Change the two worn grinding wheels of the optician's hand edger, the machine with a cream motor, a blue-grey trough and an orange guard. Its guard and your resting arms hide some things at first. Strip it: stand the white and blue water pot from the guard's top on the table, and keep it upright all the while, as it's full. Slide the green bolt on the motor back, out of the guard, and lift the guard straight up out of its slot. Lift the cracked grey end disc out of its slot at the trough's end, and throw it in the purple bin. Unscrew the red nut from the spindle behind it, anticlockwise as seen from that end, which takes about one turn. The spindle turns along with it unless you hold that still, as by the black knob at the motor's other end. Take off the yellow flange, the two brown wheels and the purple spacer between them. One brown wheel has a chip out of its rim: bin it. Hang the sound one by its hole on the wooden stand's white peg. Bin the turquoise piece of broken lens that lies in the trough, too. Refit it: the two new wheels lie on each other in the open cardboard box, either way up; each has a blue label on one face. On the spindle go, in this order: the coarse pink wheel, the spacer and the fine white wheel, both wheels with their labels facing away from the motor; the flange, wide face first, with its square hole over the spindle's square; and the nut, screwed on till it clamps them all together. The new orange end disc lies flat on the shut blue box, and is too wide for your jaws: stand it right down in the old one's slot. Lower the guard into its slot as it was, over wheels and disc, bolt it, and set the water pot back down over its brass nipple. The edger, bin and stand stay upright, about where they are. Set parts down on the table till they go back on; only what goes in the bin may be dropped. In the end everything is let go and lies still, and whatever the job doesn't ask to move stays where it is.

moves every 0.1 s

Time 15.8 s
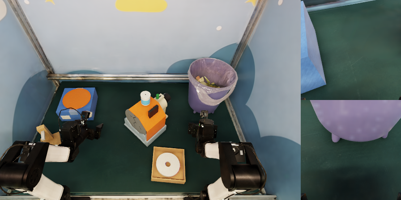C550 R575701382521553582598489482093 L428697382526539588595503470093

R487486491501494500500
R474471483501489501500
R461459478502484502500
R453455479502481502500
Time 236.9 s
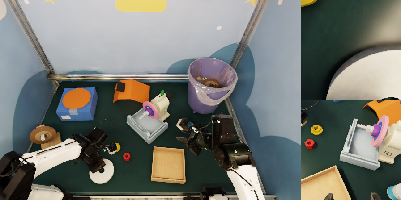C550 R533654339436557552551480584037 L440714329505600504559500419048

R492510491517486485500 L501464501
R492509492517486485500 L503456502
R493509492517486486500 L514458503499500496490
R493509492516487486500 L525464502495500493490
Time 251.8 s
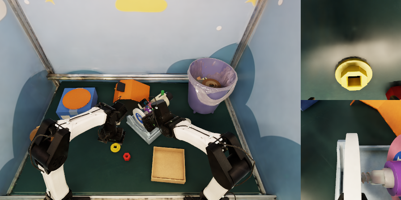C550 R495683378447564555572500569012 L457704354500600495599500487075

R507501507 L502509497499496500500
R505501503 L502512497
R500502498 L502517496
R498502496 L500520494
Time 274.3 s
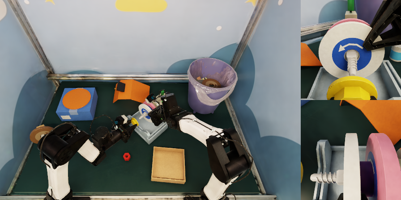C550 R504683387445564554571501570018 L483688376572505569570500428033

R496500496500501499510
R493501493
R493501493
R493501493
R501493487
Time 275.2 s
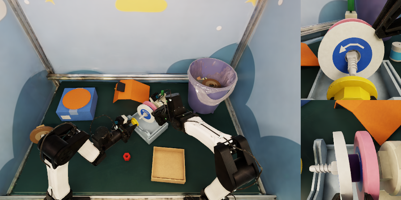C550 R511676385449562560574496567024 L483688376572505569570500428033

R518493488511490492505
R510502488513484491508
R496506484514477490505
R491503485515474491507
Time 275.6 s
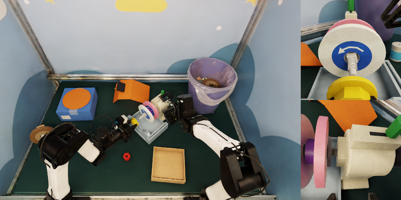C550 R525677389458558570573476564033 L483688376572505569570500428033

R488498488517473492505
R486495489518472492507
R483495489519471492505
R481496490519470492507
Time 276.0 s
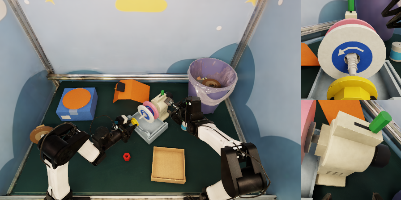C550 R532677392458550576561454564042 L483688376572505569570500428033

R480497491519470492500
R478499492519469492507
R476504493518469492500
R475509494516469492506
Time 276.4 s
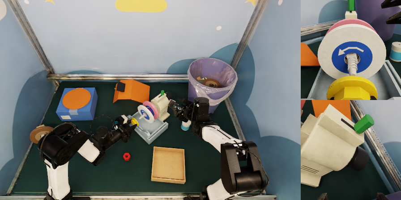C550 R538674396455539580545432558050 L483688376572505569570500428033

R474511494516469491500
R473510494516469491507
R472509494517469491505
R471510495517469491507
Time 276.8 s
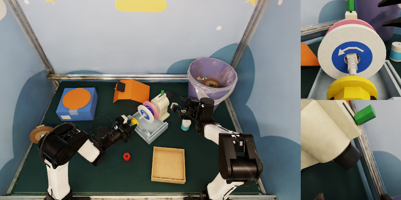C550 R543676401450531581528417549059 L483688376572505569570500428033

R471509496517470491505
R470507497518470491507
R469503500519469491505
R469501502520469491507
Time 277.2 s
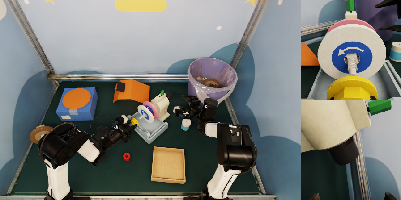C550 R546679406444523579511407535067 L483688376572505569570500428033

R469502502520469491500
R468507504519469491509
R467511507518469491507
R459515506512472494500
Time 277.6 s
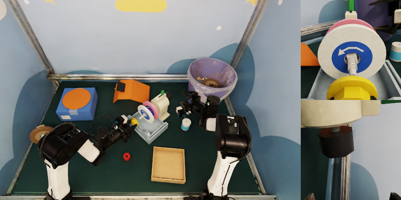C550 R548680414436514575495401514077 L483688376572505569570500428033

R451518503506475497500
R445519500501479500500
R445520499498482501500
R447519495495483502500
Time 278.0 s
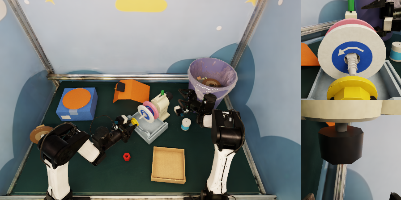C550 R545683420432511573490401506077 L483688376572505569570500428033

R449517493494484502500
R451515493494485502500
R452516492494485502500
R452518490493485503500
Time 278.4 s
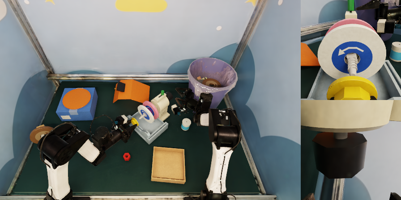C550 R541683423432510573489401504077 L483688376572505569570500428033

R455518488492485503500
R455517488492485503500
R455515488492485503500
R453515489492484503500
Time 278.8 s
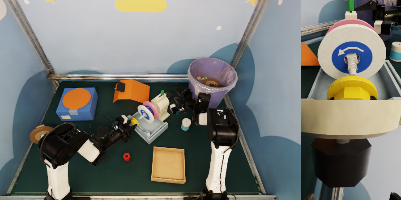C550 R540684424432510573489401503077 L483688376572505569570500428033

R453517488491484503500
R455518486491484503500
R458519483490485503500
R459518482490485503500
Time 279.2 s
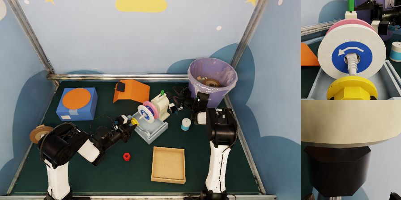C550 R538683426432509573489401502077 L483688376572505569570500428033

R459518482490485503500
R459518482490484503500
R463517483490485503500
R475514485492488502500
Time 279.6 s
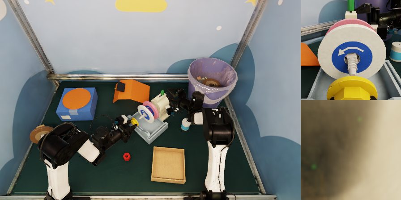C550 R530687423426512567490401507077 L483688376572505569570500428033

R489507490495492502500
R496502494498496501460
R499500497499498501460
R500499499500499500460
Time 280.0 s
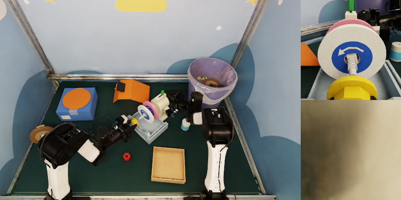C550 R528688422423513563491401509051 L483688376572505569570500428033

R500500499500499500460
R500500499500499500460
R500500499500499500460
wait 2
R499501498
R499500498
R499500498
R499501498
R499500498
R499500499
R499500499
R499500499
R499501499
R499500499
hold
L502500500495500495490
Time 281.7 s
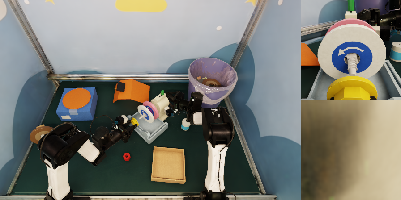C550 R528688422423513563491401509051 L483688376572505569570500428033

L505500501490500491490
L507499502488500489490
L507500505488500489490
L507503505490500492490
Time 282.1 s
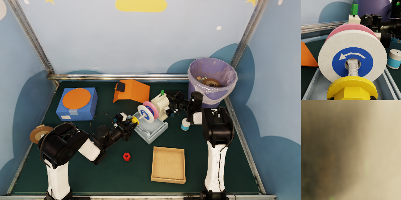C550 R528688422423513563491401509051 L484686377572504570569488429033

L508505505492500495490
L507507503494500498490
L508506503496500499490
L507506504496500500490
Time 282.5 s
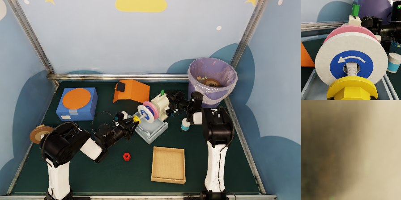C550 R528688422423513562491401509051 L486686378572504569569484429033

L506506504497500500490
L504506503497500500490
L503506501497500500490
L502506500497500500490
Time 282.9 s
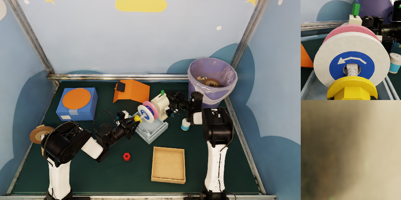C550 R528688422423513562491401509051 L487687379572504569569483429033

L502504500
L502504500
L502504500
L501503500
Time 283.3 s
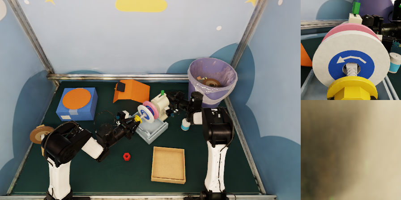C550 R528688422423513562491401509051 L487688379572505569569482429033

L500502500
hold
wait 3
L501499501
L502499503
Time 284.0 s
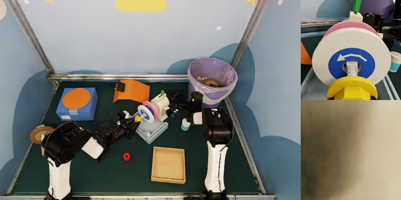C550 R528688422423513562491401509051 L487688379572506569569481430033

L504499504
L505500505
L505502505
L505503505
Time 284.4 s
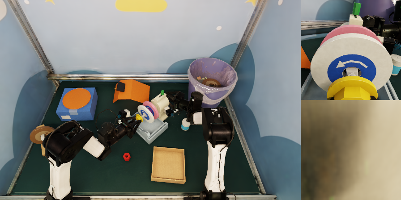C550 R528688422423513562491401509051 L489687381572505569569482430033

L505503505
L505502504
L506502505
L507502506
L507502506
L507502506
L507502506
L507502506
L507502506
L507502506
L507502506
L507502506
L507502506
L507502506
L507502506
L507502506
L507502506
L504503505
L502503504
L500504502
L498505500
L498504500
L498504500
L498505500
L498505500
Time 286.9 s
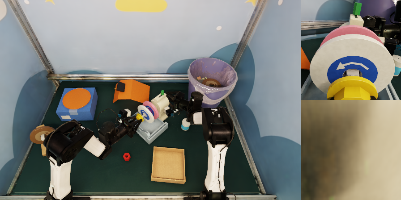C550 R528688422423513562491401509051 L489687382572505569569482430033

L499504500
L501505500
L502505501
L502505502
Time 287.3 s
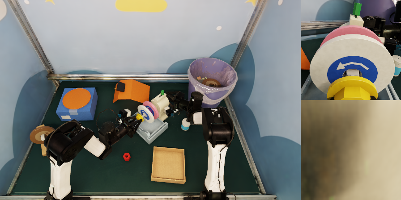C550 R528688422423513562491401509051 L489687382572504569569482430033

L503504502
L504505503
L505505503
L505505504
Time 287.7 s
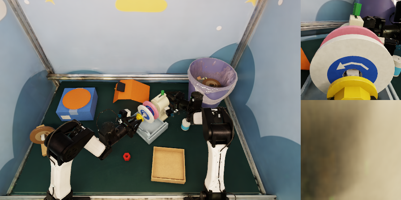C550 R528688422423513562491401509051 L489687382572504569568482429033

L506505505
L507505505
L507505505
L507504505
